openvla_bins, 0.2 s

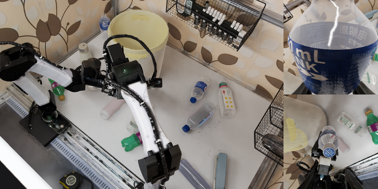R -47 -30 917, 3 6 100, 1 100 -7, 45. L -44 -26 1097, 97 22 9, -22 97 -4, 58. Camera 1065, 0 -57 -82

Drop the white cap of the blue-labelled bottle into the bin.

128 129 148 128 127 132 126 128 128 128 128 128 128 48
